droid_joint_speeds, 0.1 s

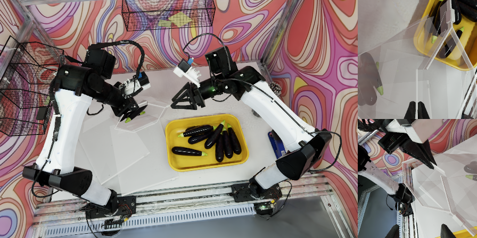R joints 30 89 96 -51 -58 -7, 250 1 352, -9 93 -36, 85 -12 -52, 44. L joints -21 92 116 -93 20 41, 274 142 314, 19 -43 -88, -91 -42 1, 1. Camera -114 14 865, 50 -3 -86, -10 -99 -3

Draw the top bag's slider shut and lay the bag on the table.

[-0.19, 0.10, -0.01, -0.06, -0.28, -0.90, 0.51, 0.00, 0.00, 0.00, 0.00, 0.00, 0.00, 1.00]
